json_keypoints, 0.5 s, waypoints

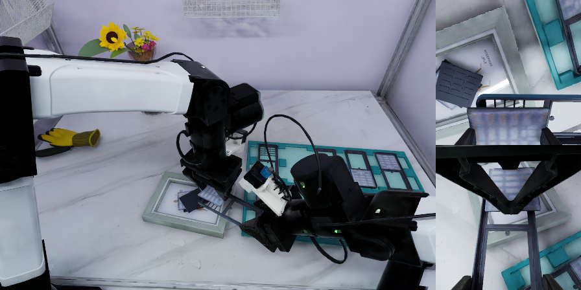R 155 -77 85, 39 68 -62, 86 -51 -1, 54. L 206 2 101, 1 -4 -100, -51 -86 3, 51. Camera -148 -32 558, 73 5 -68, 5 -100 -2
{"right": {"points": [107.9, -159.0, 159.0, 123.4, -58.6, 85.4, 186.9, -95.7, 84.8]}, "left": {"points": [205.5, 7.2, 221.2, 188.3, -28.6, 102.5, 224.4, 32.5, 100.1]}}

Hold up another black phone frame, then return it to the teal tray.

{"right": {"points": [107.8, -159.1, 158.9, 128.8, -62.1, 84.9, 181.0, -92.7, 84.4]}, "left": {"points": [202.5, 4.7, 211.1, 183.5, -27.5, 92.2, 217.9, 30.6, 90.1]}}
